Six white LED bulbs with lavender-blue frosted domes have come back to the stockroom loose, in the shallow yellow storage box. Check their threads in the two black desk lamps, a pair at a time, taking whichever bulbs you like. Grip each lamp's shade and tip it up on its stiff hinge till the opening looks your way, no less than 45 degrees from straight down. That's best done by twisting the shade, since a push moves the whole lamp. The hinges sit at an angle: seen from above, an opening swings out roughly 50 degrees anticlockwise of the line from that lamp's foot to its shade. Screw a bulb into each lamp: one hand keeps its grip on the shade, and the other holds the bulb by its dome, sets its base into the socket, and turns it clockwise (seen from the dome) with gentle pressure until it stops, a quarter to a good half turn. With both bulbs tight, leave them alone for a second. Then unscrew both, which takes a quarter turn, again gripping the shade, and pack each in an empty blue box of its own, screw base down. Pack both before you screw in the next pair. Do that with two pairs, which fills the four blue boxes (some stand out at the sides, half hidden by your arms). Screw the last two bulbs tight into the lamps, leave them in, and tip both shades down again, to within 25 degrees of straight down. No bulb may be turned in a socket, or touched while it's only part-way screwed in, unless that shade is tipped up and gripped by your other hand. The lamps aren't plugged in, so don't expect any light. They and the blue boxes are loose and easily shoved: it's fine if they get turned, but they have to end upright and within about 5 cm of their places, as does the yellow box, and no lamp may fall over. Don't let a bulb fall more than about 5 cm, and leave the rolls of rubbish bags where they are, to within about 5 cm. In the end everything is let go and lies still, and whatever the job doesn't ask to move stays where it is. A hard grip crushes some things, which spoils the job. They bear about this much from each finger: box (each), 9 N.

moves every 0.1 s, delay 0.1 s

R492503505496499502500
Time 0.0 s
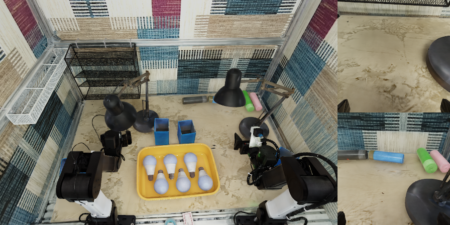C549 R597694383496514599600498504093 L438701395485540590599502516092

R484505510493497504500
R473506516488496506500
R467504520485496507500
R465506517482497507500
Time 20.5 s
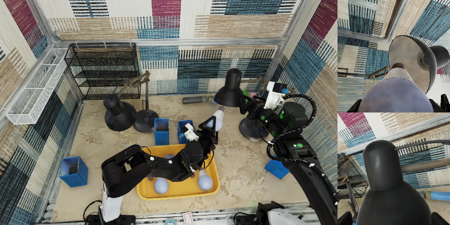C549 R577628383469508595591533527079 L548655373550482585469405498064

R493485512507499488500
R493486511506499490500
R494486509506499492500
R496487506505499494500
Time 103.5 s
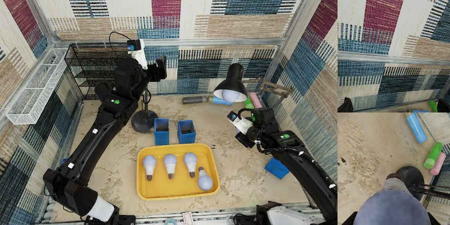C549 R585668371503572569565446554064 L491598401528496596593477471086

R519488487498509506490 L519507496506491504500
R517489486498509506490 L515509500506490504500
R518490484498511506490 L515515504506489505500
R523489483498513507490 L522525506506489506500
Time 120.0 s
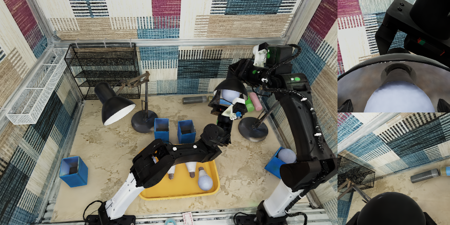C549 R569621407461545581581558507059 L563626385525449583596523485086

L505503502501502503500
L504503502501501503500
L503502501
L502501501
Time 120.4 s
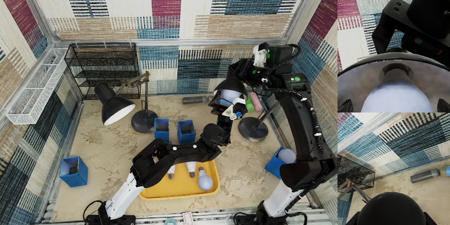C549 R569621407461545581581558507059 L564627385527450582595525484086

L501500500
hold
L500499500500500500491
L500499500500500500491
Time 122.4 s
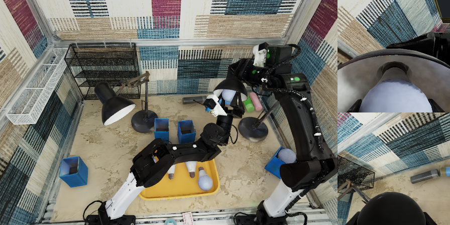C549 R569621407461544581581558507059 L562627386526450583554436445065

L501500495490520470490
R500500498 L501501494491518472490
R500500498 L500502492492518473490
R500500498 L499503491492517474490
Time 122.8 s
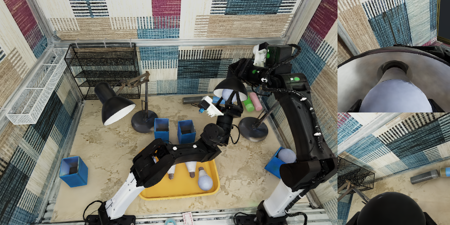C549 R569621408462544581581559506059 L561627386525450583520419445065

R500500498 L498504489493516476490
R500500498 L497505487493514479490
R499500498 L496506485495510485490
R499500498 L496506484496507491490
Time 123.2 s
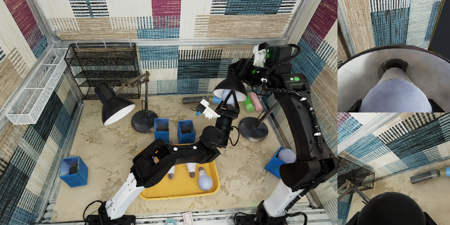C549 R569621408462544581581558506059 L560630385525449582494414448065

R499500498 L496504485497504496490
R500500498 L496501486498502498490
L492495487499501497490
L491493487
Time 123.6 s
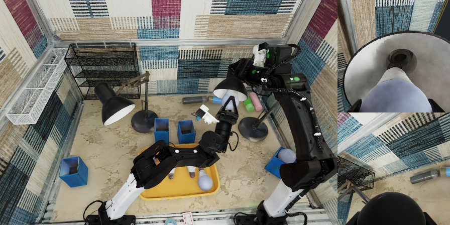C549 R569621408462544581581558506059 L561634382527451583492413451065

R499500498 L489492486499500497490
R499500498 L489487487500500496490
R499500498 L489484489500500495490
L489481491501499495490
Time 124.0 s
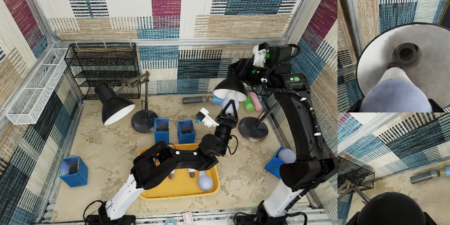C549 R569621408462544581581558506059 L561637381529452583494413452065

L488481492501499495490
L488481492501499495490
L488480492501499495490
L490481493501499495490
L493487495501500496490
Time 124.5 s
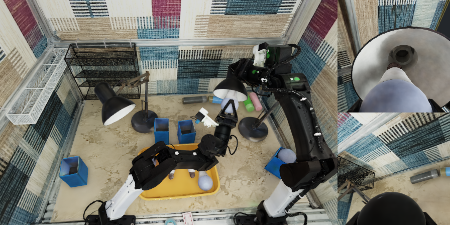C549 R569621407461544581581558507059 L559633379527451583491413451065

L497496498
L501504500
L502506501
L502505501
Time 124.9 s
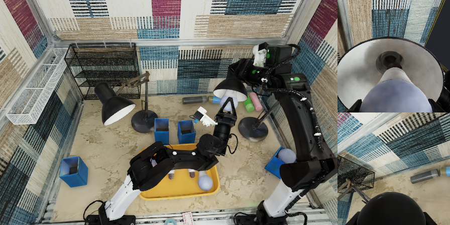C549 R569621407461544581581558507059 L558631379525450583489414451065

L502504501
L502503501
L502503501
L502503501
L502503501
L502503501
L502502501
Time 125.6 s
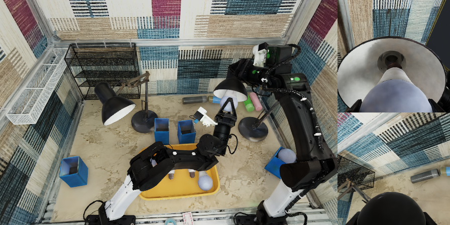C549 R569621407461545581581558507059 L558632379525450583489413451065

L502502501
L501502500
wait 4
R501500500499501502490 L496504491499501504490
R500501500498502503490 L490508481498501508490
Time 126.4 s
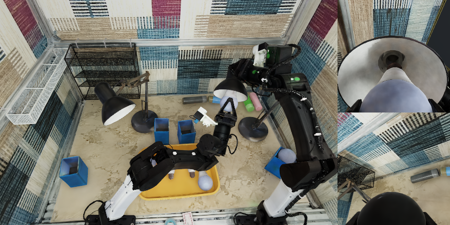C549 R569621407461545581581558507059 L558633379526451583491413452065

R500501500499501503522 L482509470496503513490
R500501500499502503522 L475498463495504514490
R500500500499501503517 L477486471497502509490
R500495505501502503500 L476489485494502509490
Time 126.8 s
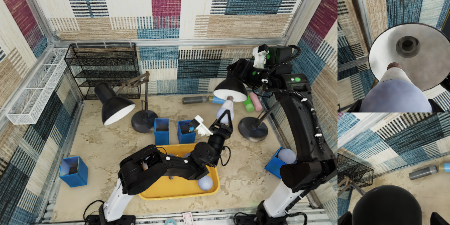C549 R569622405461547579581558505079 L553639369538462584503409458065

R499495507502501503500 L478504497489503512490
R506488498502501503500 L475520502484504516490
R512480489502501502500 L473520503482504514490
R515476475 L470519506482503511490
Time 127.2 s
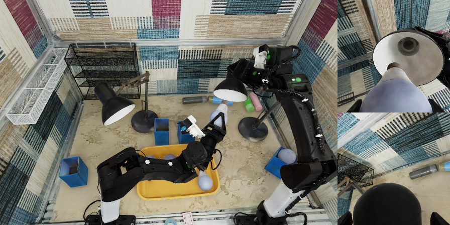C549 R570622405461548579581559504079 L546641368544478587514406469065

R516472464502501500500 L468521507482501510490
R510477465 L474521506485501508490
R504483461500500498500 L472521505485500507490
R501491460499500497500 L469520504484499505490
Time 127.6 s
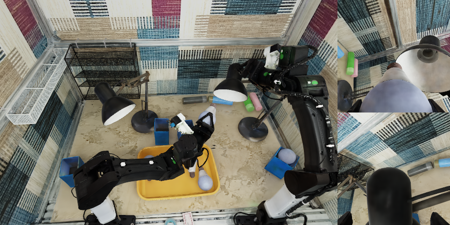C549 R574615394463547580580559502079 L537646370546495589522404483065

R500498457497501495500 L463519505484498505490
R498504455496500495500 L458516504483496503490
R495511456494499494500 L456518502483495503490
R494516460493499494500 L455521500482495503490
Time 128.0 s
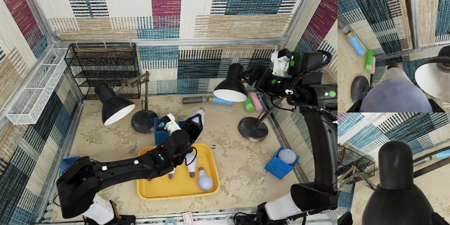C549 R573613378464550579582558501079 L525650371544511589526403499065

R490523466491497494500 L454523498482494503490
R487528471490496495500 L454523496481493502490
R485531474489495495500 L454523494482493501490
R490523483491497497500 L466518495486494501490
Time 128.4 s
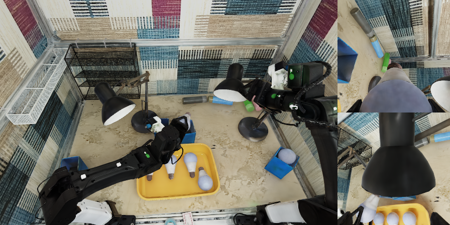C549 R569618368462557573584554501079 L513655371539526588528405515065

R490524484491497496500 L465519494487493501490
R488527483491496496500 L463518493486492500490
R483533478489494495500 L455518492485490500490
R489524485492497497500 L464511494489492499490
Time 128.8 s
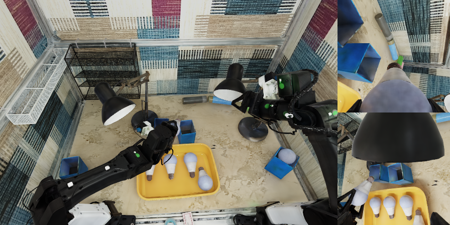C549 R564628359460567562586550501079 L501661369533540585526409533065

R491523486492497496464 L464512491489491499490
R490526484491497495464 L462515490488490500490
R486533478489494494482 L455516488486488500490
R491525485491496496500 L465510491490491500490
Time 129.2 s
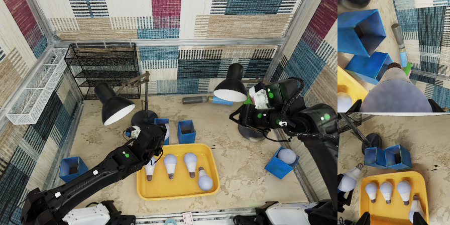C549 R559635352459574553588547503044 L490664366526550582522414545065

R493526487491497495500 L464508490491491500490
R491528488491497494500 L462507489491490501490
R487536483489495492500 L454505488490488502490
R491529488492496494500 L464502490492490502490
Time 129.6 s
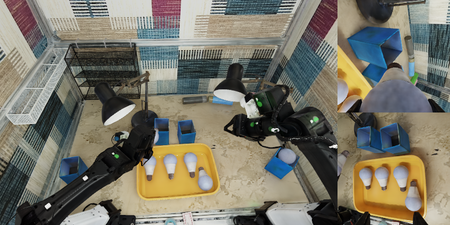C549 R556644347460582542591542504044 L478667363519558579518419556065

R493530493492498493500 L464499488493490502490
R492532496492498492500 L462494487493489501490
R488539496490497491500 L455491485494486500490
R490532500491499492500 L465489488496489500490
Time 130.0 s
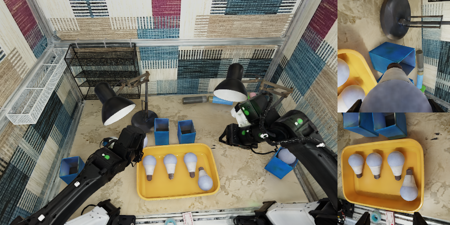C549 R554652343464587534593537505044 L469669360511565575514424564065

R490535501492499491500 L466490486495489501490
R489537501492499491500 L464491484494487501490
R488544499491498489500 L456489482494484501490
R490533502493499492500 L466490485497488501490
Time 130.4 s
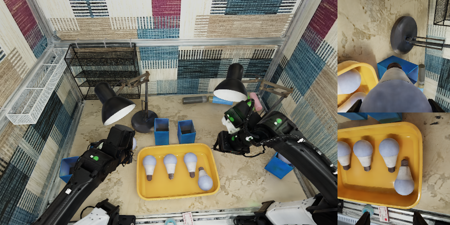C549 R550664341472594522596527504044 L456667355500571571504429571065

R490533502494499491500 L468490485496488501490
R490535500495499491500 L469491485495487501490
R489544497493498489500 L463487485495484501490
R489549496492497488500 L463486486495483502490
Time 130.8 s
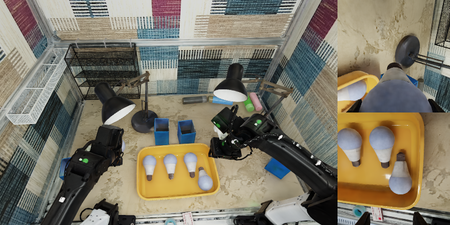C549 R547675339480597514598519506044 L446665350491574567494433574065

R490549497494497488500 L464488487494483502490
R490546496495497488500 L467489488494483502490
R492546496496498488500 L464491490491481502490
R493546497496498488500 L462492491489479502490
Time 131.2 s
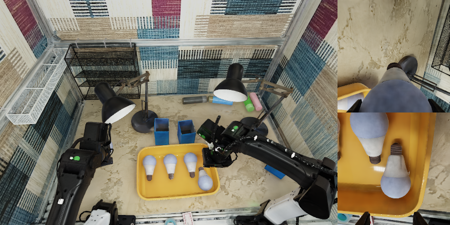C549 R545687336490599506599509509044 L436662347480577561482436575065

R496540499497499490500 L460495493487478502490
R497533501498499492500 L462498493485479502490
R499520503500500495500 L463503492483480502490
R500512503501500497500 L464503491482481502490
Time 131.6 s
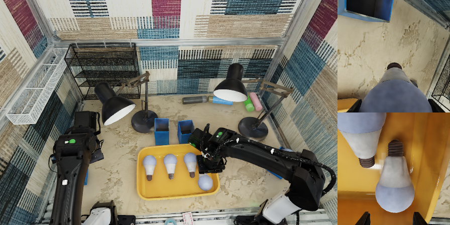C549 R543698335498600502599501511044 L423662347468586540462450578065

R502508502 L464505490481482502490
R503508500500500497500 L467503489483484503490
R504507499499500496500 L472501489486486503490
R504507499499500496500 L476501488488489503490
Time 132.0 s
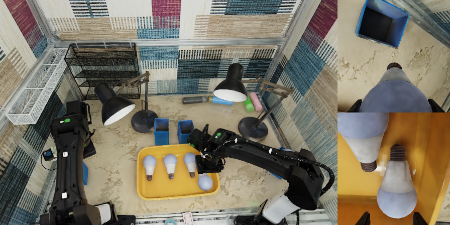C549 R542698336498600503599502511044 L414666347465592519449465578065

R503506499499500496500 L479500488490490503490
R503505499499500497500 L481499489491492504490
R503503499 L483498490491493504490
R502501499 L485497491492494504490
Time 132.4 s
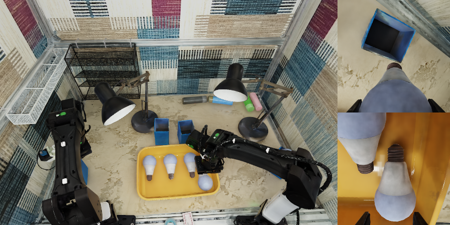C549 R543700336500600503599499511044 L410667345466593510443471577065

L485498491493494504490
L486499490493494504490
L486499490493494504490
L488498491494496504490
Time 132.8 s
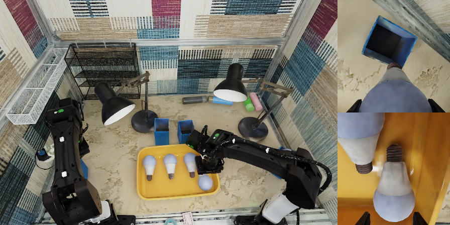C549 R543700336501600503599499511044 L407669345466594504440475576065

L490496491495497504490
L491495491496497504490
L492494492497498504490
L493494492497498504490
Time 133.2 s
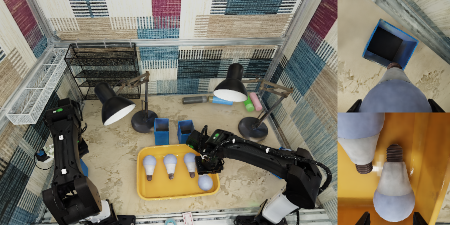C549 R543700336501600503599499511044 L406669345466594503439476575065

L493494492496498504490
L494495493497498504490
L496498495497499503490
L498500496
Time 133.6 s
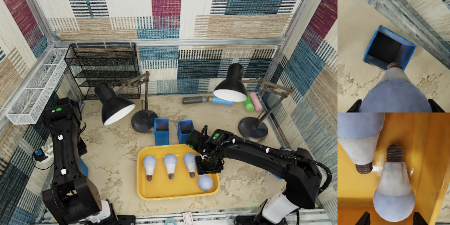C549 R543700336501600503599499511044 L405667343463593501439475575065

L499501498
hold
hold
hold
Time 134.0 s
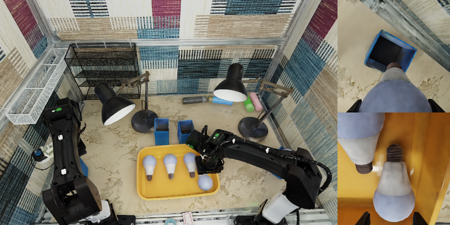C549 R543700336501600503599499511044 L405667343462593499439475575065

R500508510504500500492 L498502497504498498490
R500516521508500501492 L496503493509497496490
R499524529509500501495 L495505488515495493490
R496528534510500502500 L497504486521495491490
R494529531509499502500 L497502488524496490490
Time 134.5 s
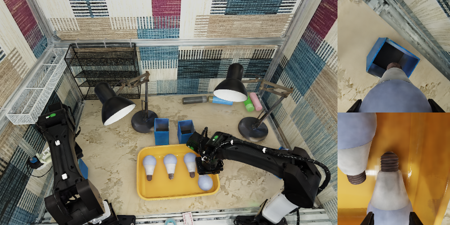C549 R544707340502600506600497509036 L401669336465594503430472566065

R493528525507498503500 L498503493525498490490
R493524519506498503500 L498511504521502492490
R493521517505498503500 L498519512517505494490
R495518513504498502500 L497525520512507496490
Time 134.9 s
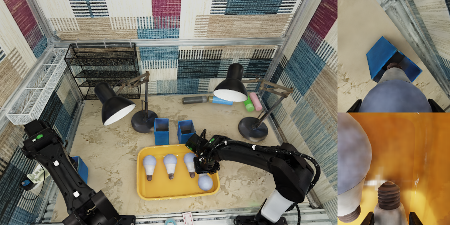C549 R544714344501600510600498509036 L399672330471595516423468555065

R497515511503498501500 L495524522510506499490
R496511511503498501500 L494519522509505501490
R496506510503499501500 L494511519508504502490
R497504508502499501500 L495509517507504502490
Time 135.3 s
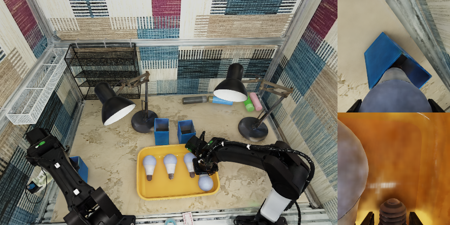C549 R543719345501599510599498510036 L398680333475594521423467555065

R498502506 L496510515505504501490
R499501506 L497511514505504500490
R499501505 L498510513504504500490
R500501505 L498508513505504500490
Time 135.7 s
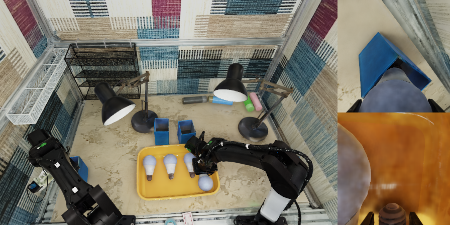C549 R543720346501599511600498510036 L397684334474594522423467555065

R500501504 L499508512505504501490
R500501503 L499509512504503500490
L500508511504503500490
R500500501501499500478 L500506509504503500490
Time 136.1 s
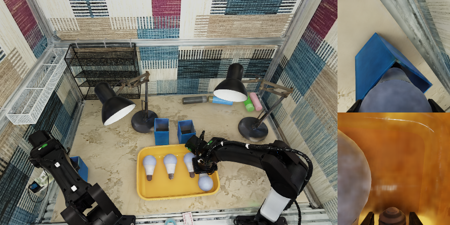C549 R543720347500599512599499511036 L396686335474594523424466555065

R500500501501500500478 L501504508504503500490
R500500500500500500484 L502503507503503500490
R500500500500500500485 L503502507503503499490
R500500500500500500485 L503502507503503499490
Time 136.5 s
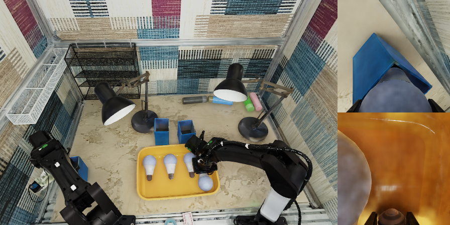C549 R543720347500599512599499511030 L395687336474594523424465554065

L502501506503503499490
L502500505502502500490
L501499504
L500499502
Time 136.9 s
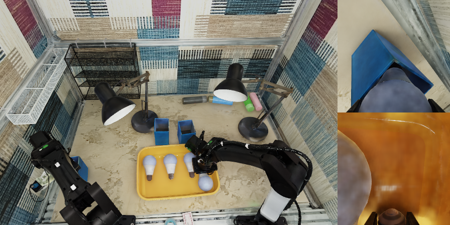C549 R543720347500599512599499511030 L396687337475593525425465555065

hold
hold
hold
hold
R500485500 L500500499500500500514
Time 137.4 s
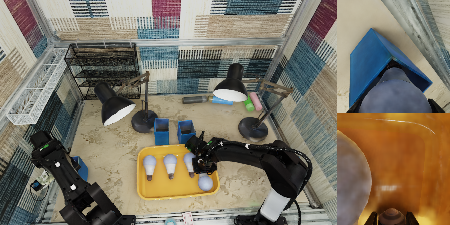C549 R543720347500599512599499511030 L396687338475593526425464555065

R500470500 L500499499500500500508
R499456504503503503490 L501499500
R496445509506506506490 L501499500
R496447515510511511490 L504487496
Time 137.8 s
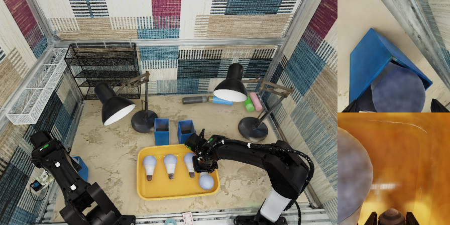C549 R543715347500599512599498511030 L396687338475593526425464555072

R497453519511516514490 L506475492
R496463521511519516490 L513466494501503501500
R492467525512520518490 L518464498503506503500
R486470527513520521490 L529479507505512504500
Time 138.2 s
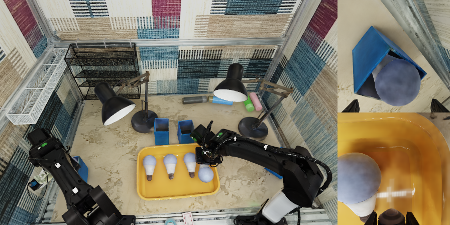C549 R542704352492597522600509498030 L398681337474592528426462556072

R483473528513520522490 L536493515506517504500
R486478521510515518490 L528500513504513503500
R485479522510515519490 L526506515506513503500
R484478524510516521490 L526506520509514504500
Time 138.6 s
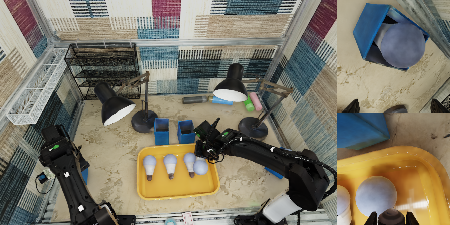C549 R539700359482592534595525482030 L409677341475589538439456566072

R486479519509513518490 L520504517508511504500
R485474521509513521490 L523500519511512504500
R484471522510514523490 L525499522513513505500
R486474518509511520490 L521501518511510503500
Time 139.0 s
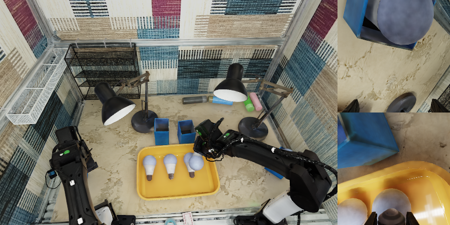C549 R537698364475587543588539472030 L419680346480585549454448572072

R484471518509511523490 L523499519512511503500
R484469520510512525490 L525497521514511503500
R486471516509510522490 L521498518512510502500
R485467518509510524490 L523496517514510502500
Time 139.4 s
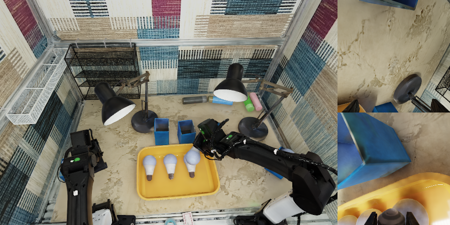C549 R536696368469580551577553465030 L429682351488579560468440573072

R484464519510510527490 L526494518516511502500
R486467516509508523490 L523495516513509501500
R487465516509508524490 L525492516514510500518
R486462518510509526490 L527490518516510500518
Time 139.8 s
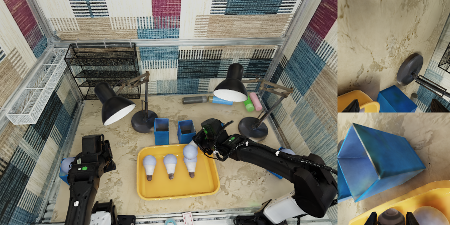C549 R534693372463572559565565461030 L437681354495571570477431569080

R487465515509507524490 L525493516513509500510
R488465516509507524490 L528492516513509499500
R488464516509507525490 L529487519514509498500
R489464516509507525490 L531488519513510498500
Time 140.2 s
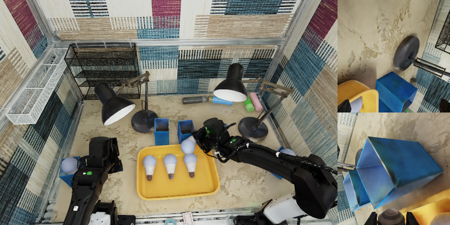C549 R532690376459564565552575459030 L446682357505565576486425565090

R490464515509506525490 L534487519513510497500
R491463514509505525490 L536485520513509496500
R491463514509505525490 L540485520513510495500
R491466510508503521490 L527486517510506496500
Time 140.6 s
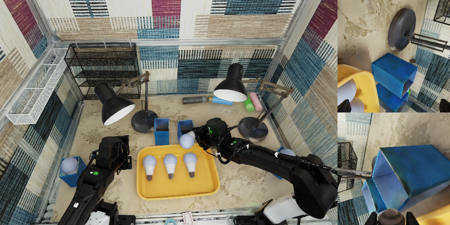C549 R532687380455554571534584458030 L461681361521557579496420559090

R491466509508502519490 L527483515511505495500
R491468508507501518490 L532482514512506494500
R492469508507502518490 L541482513513509494500
R493472506506501515490 L530484512511505494500
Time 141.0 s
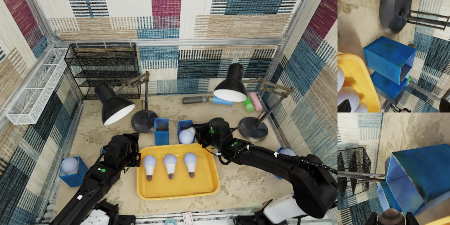C549 R531684383453546575522589459030 L472679363531552580500416554090

R493474504506500513490 L530481511511504493500
R493476504506499512490 L534480509511505492500
R494477503506499511490 L542478507512507491500
R493478503505499510490 L531481507510504492500
